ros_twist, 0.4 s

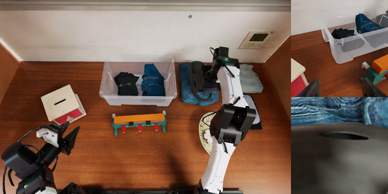R 535 -337 108, 31 -1 -95, -95 3 -31, 95. L 250 265 219, 88 -39 -27, -40 -92 1, 45. Camera 60 -15 820, 47 -1 -88, 0 -100 1

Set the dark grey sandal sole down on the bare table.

right_twist: {linear: {x: 0.001, y: -0.002, z: 0.053}, angular: {x: 0.01, y: -0.04, z: -0.01}}
right_gripper: {position: 0.068}
left_twist: {linear: {x: 0.000, y: 0.000, z: 0.000}, angular: {x: 0.00, y: 0.00, z: 0.00}}
left_gripper: {position: 0.046}
